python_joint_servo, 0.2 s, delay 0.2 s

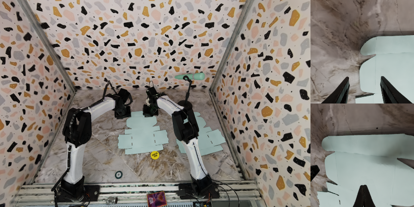R joints 26 133 111 -49 -19 25, 446 -27 57, 13 42 -90, 11 -91 -41, 0. L joints -24 126 101 -51 0 -31, 440 110 54, 23 -10 -97, 12 -98 13, 47. Camera -142 -67 858, 66 -3 -75, -2 -100 1
right.servo_j([0.457, 2.327, 1.932, -0.857, -0.340, 0.434])
right.gripper.move(0.000)
left.servo_j([-0.423, 2.203, 1.771, -0.893, -0.007, -0.549])
left.gripper.move(0.047)

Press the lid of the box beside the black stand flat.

right.servo_j([0.460, 2.337, 1.940, -0.877, -0.352, 0.435])
left.servo_j([-0.428, 2.212, 1.779, -0.916, -0.005, -0.555])
left.gripper.move(0.046)
